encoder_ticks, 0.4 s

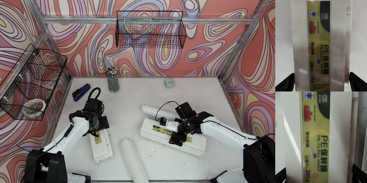R joints 27 85 53 -41 -13 -41, 254 -130 71, 15 34 -93, 94 -34 3, 88. L joints -10 79 52 -46 -10 -29, 288 283 89, 32 11 -94, 35 -94 0, 93. Camera -114 56 880, 64 0 -77, 0 -100 0
2360,3017,2651,1582,1900,1580,88,1932,2941,2643,1522,1934,1722,93

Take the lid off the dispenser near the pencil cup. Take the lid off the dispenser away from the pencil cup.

2361,3026,2649,1580,1896,1584,76,1922,2900,2727,1452,1987,1818,94
